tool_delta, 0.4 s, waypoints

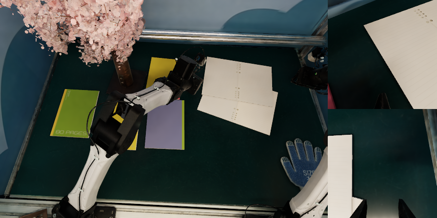R 546 710 495, -5 89 45, 97 15 -20, 41. L 138 742 530, 51 61 61, 76 0 -65, 0. Camera 781, 1 89 46, 100 -1 0

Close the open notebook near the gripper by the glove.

R499498498502501498499 L462506517498493502500
